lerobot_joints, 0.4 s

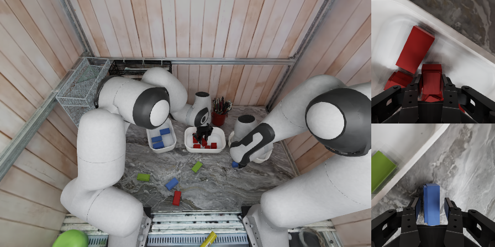R joints 10 0 2 -168 -14 158 63, 280 -246 34, -14 -12 -98, -98 -11 16, 40. L joints -23 30 -15 -120 -4 144 -107, 428 -59 36, -17 -8 -98, 48 -88 -1, 29. Camera -125 58 879, 63 -1 -77, -1 -100 0
{"right_j1.pos": 10.0, "right_j2.pos": -0.1, "right_j3.pos": 2.3, "right_j4.pos": -167.9, "right_j5.pos": -13.7, "right_j6.pos": 157.8, "right_j7.pos": 63.5, "right_grip.pos": 47, "left_j1.pos": -22.8, "left_j2.pos": 30.1, "left_j3.pos": -15.0, "left_j4.pos": -119.8, "left_j5.pos": -3.9, "left_j6.pos": 143.9, "left_j7.pos": -106.6, "left_grip.pos": 34}

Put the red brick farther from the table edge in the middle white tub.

{"right_j1.pos": 9.9, "right_j2.pos": 0.7, "right_j3.pos": 2.3, "right_j4.pos": -167.6, "right_j5.pos": -14.3, "right_j6.pos": 158.2, "right_j7.pos": 64.1, "right_grip.pos": 0, "left_j1.pos": -22.8, "left_j2.pos": 30.7, "left_j3.pos": -14.9, "left_j4.pos": -119.7, "left_j5.pos": -4.2, "left_j6.pos": 144.5, "left_j7.pos": -106.3, "left_grip.pos": 47}
